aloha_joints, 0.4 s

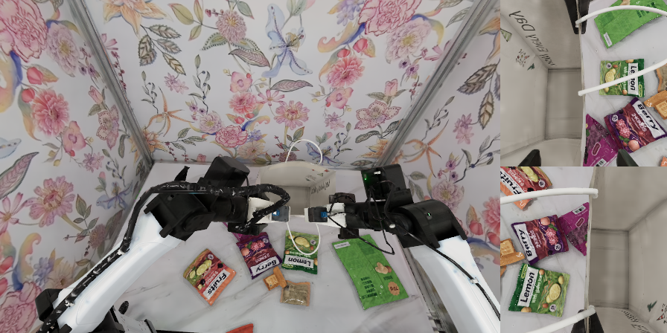R joints 18 77 95 -70 -27 -76, 274 -138 326, 38 61 -70, 86 5 51, 3. L joints -44 89 109 -63 10 55, 262 3 352, 39 -63 -68, -85 4 -53, 58. Camera -44 23 834, 69 3 -72, 5 -100 0
[-0.775, 1.557, 1.903, -1.100, 0.183, 0.962, 0.62, 0.307, 1.341, 1.653, -1.221, -0.466, -1.333, 0.03]

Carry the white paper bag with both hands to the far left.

[-0.778, 1.566, 1.834, -1.026, 0.170, 0.941, 0.61, 0.307, 1.337, 1.654, -1.217, -0.474, -1.333, 0.02]
